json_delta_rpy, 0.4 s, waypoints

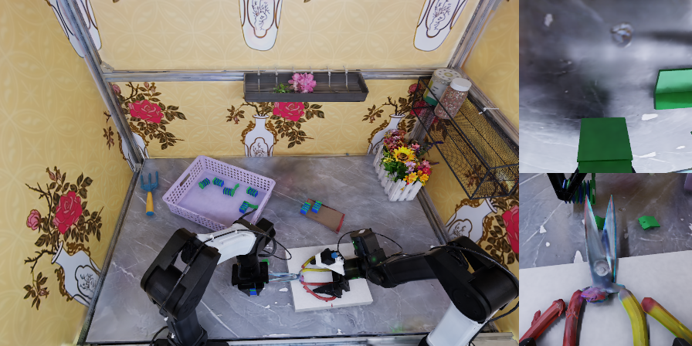R 222 -40 41, -1 87 -50, 100 1 -1, 84. L 170 149 35, -25 -10 -96, 9 -99 8, 22. Camera -147 113 910, 67 3 -74, 4 -100 0

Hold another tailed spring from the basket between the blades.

{"right": {"position": {"x": -0.1, "y": 0.1, "z": 0.1}, "grip": 0.80}, "left": {"position": {"x": 0.9, "y": -6.0, "z": -2.4}, "rotation": {"roll": 0.2, "pitch": -0.2, "yaw": -0.1}, "grip": 0.19}}
